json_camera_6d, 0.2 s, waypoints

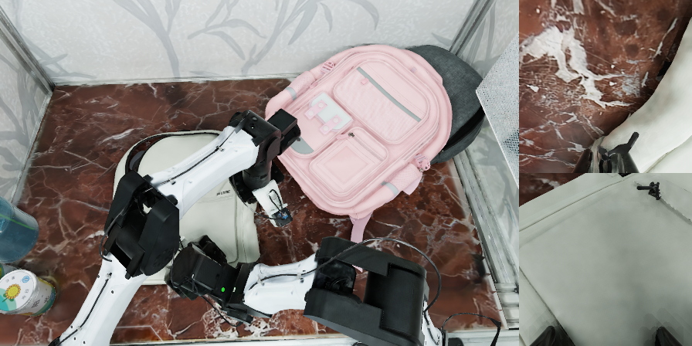R -165 183 771, -59 -11 80, 64 -67 38, 72. L -6 54 824, -1 50 87, -85 45 -27, 18. Camera 789, -2 -48 -87
{"right": {"position": [-0.165, 0.183, 0.771], "rotation": [-0.491, -0.733, -0.471, 0.638, -0.671, 0.378], "gripper": 0.072}, "left": {"position": [-0.006, 0.054, 0.824], "rotation": [0.528, 0.738, -0.421, -0.849, 0.455, -0.268], "gripper": 0.018}}

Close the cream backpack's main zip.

{"right": {"position": [-0.160, 0.187, 0.776], "rotation": [-0.512, -0.729, -0.455, 0.637, -0.677, 0.368], "gripper": 0.072}, "left": {"position": [-0.006, 0.052, 0.822], "rotation": [0.528, 0.738, -0.420, -0.849, 0.460, -0.260], "gripper": 0.008}}
